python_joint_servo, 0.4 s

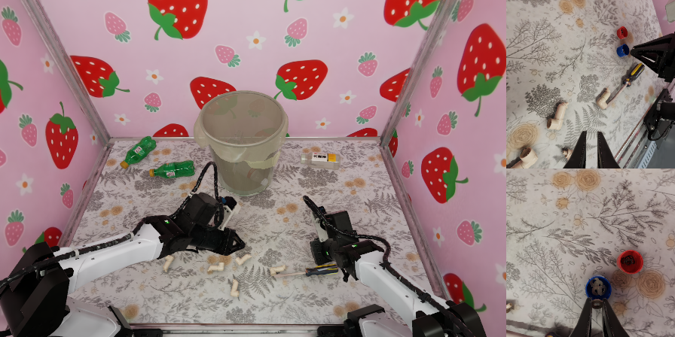R joints 15 61 26 -23 0 0, 242 -238 48, 50 14 -85, 27 -96 0, 13. L joints -45 83 50 -18 21 -28, 217 1 119, 16 -68 -72, -47 -69 55, 11. Camera -146 -43 875, 64 0 -76, -1 -100 -1
right.servo_j([0.267, 1.069, 0.447, -0.403, -0.001, -0.006])
right.gripper.move(0.013)
left.servo_j([-0.784, 1.443, 0.867, -0.313, 0.373, -0.483])
left.gripper.move(0.011)

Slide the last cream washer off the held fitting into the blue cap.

right.servo_j([0.266, 1.061, 0.460, -0.420, -0.005, -0.009])
right.gripper.move(0.010)
left.servo_j([-0.784, 1.457, 0.863, -0.252, 0.392, -0.451])
left.gripper.move(0.012)
